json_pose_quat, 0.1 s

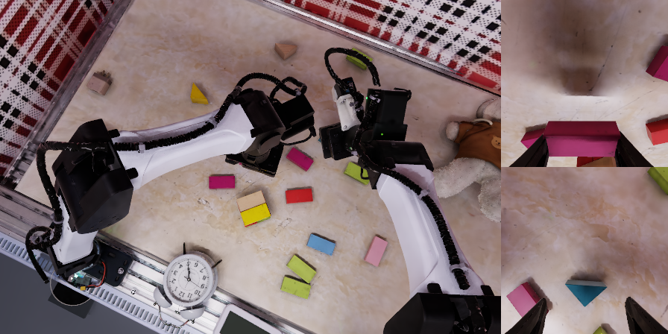R 468 -90 85, 40 31 -86, 65 -76 3, 75. L 331 55 58, -2 1 -100, 12 -99 -2, 59. Camera 162 -9 766, 21 9 -97, 42 -91 1
{"right": {"position": [0.468, -0.090, 0.085], "rotation": [0.075, -0.903, -0.340, -0.250], "gripper": 0.075}, "left": {"position": [0.331, 0.055, 0.058], "rotation": [0.008, -0.998, -0.061, 0.010], "gripper": 0.059}}

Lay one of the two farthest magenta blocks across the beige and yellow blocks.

{"right": {"position": [0.426, -0.128, 0.085], "rotation": [0.034, -0.892, -0.404, -0.202], "gripper": 0.076}, "left": {"position": [0.308, 0.042, 0.091], "rotation": [0.004, -0.998, 0.065, 0.001], "gripper": 0.049}}
